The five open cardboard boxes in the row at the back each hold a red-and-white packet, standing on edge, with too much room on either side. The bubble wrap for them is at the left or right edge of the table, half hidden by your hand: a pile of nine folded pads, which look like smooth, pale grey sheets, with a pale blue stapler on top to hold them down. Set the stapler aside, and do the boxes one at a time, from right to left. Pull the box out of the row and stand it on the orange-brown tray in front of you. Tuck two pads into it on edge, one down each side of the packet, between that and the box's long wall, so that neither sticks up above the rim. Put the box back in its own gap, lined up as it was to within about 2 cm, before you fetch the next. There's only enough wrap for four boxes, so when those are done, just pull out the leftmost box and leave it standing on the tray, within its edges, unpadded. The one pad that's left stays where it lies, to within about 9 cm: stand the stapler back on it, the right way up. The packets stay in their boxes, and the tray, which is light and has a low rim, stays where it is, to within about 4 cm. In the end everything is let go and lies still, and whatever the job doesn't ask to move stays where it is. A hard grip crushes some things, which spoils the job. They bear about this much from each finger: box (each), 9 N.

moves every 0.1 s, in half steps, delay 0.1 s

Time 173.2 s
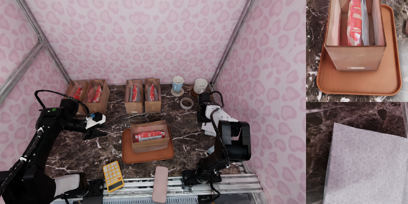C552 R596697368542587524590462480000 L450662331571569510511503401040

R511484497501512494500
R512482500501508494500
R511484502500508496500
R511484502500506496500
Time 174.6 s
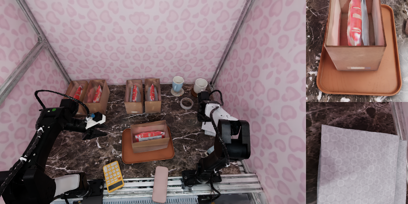C552 R597694367546586522588459475007 L450662331571569510511503401040

R515490491488518448539
R508492491479520431515
R492500505477518420508
R483502516477516415500
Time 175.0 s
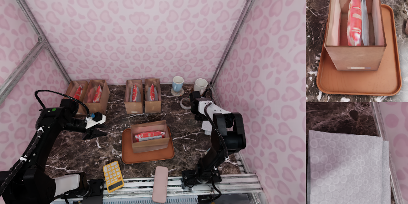C552 R596693368566574514575439474053 L450662331571569510511503401040

R487522518484512431500
R491540511488508448500
R503544499490504466500
R506544499493500477500
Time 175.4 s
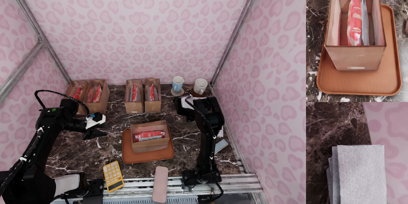C552 R590700374586551505550416479053 L450662331571569510511503401040

R517526496496496488500
R525512497498494492500
R543504487497494493500
R556498478496496495500
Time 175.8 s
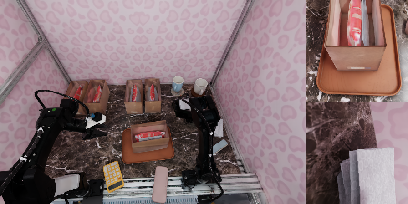C552 R591705374588548505548414481053 L450662331571569510511503401040

R560488471496498495500
R553482471494498494500
R535470474491498495500
R520460475489498495500
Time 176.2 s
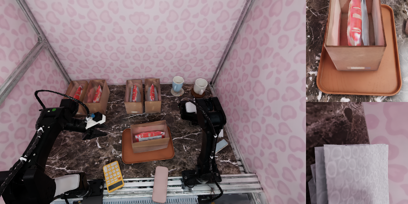C552 R600704370588548504547414481053 L450662331571569510511503401040

R510452483491498495500
R509448482491498495500
R508458486493500496460
R508464491496500495460
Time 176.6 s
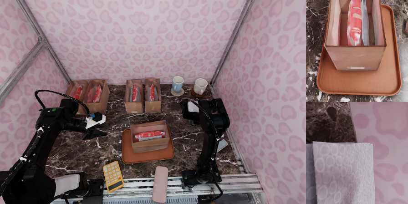C552 R600699369588548504547414481035 L450662331571569510511503401040

R508472491494500494471
R508474486491500495492
R509464482489500495500
R508454479489498495500
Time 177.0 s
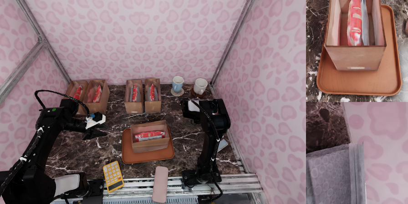C552 R600697370588547503547413482006 L450662331571569510511503401040

R503432480484494499500
R497414482480492502500
R465406481472470515506
R433410471463448526500
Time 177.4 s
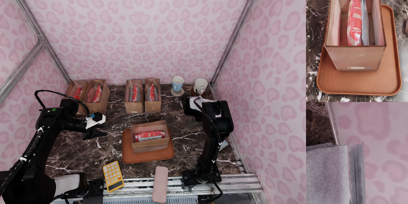C552 R600685370587548505548414486006 L450662331571569510511503401040

R399418454454428537500
R381430445447414540500
R376444438440410540500
R376448438440408540500
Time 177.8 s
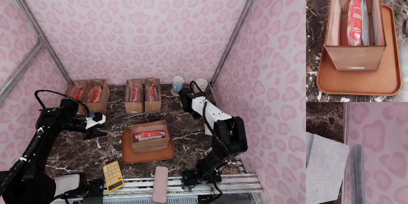C552 R586670368573563526562423513006 L450662331571569510511503401040

R370442444446408542500
R366440443452408543500
R357446442455408543500
R349454440457408544500
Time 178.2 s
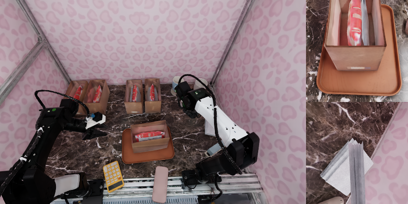C552 R565658366543581540561442554006 L450662331571569510511503401040

R339468441459408543500
R332480441462408542500
R326498442461410540500
R323506440461412540500
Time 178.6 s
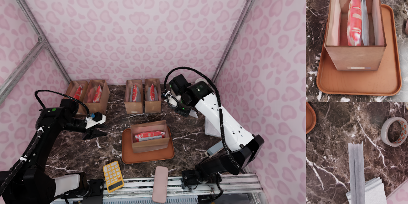C552 R540650361506592539541462583006 L450662331571569510511503401040

R326508440464414539500
R327504438466414540500
R348504446472424534500
R366502455474434531500
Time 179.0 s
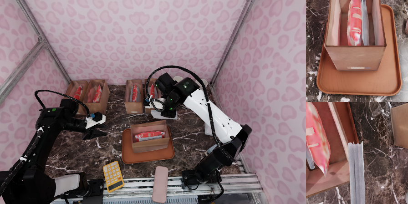C552 R514652356479596521509481598006 L450662331571569510511503401040

R404502469482454522500
R433502480488468516500
R461502483492480509500
R476500485495486509500
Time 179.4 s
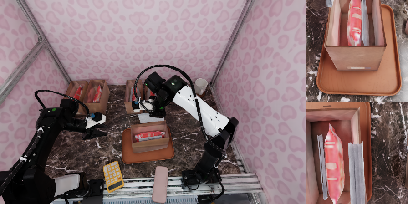C552 R500653353468595509491488599006 L450662331571569510511503401040

R482502487496490507500
R484502488494490506500
R484502488494490506500
R484502488494490506500
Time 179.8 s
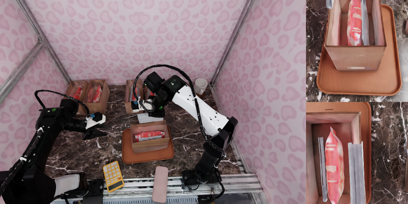C552 R499653353467594508489488599006 L450662331571569510511503401040

R486502489494492506500
R490502494495494504500
R493502496
R496502500
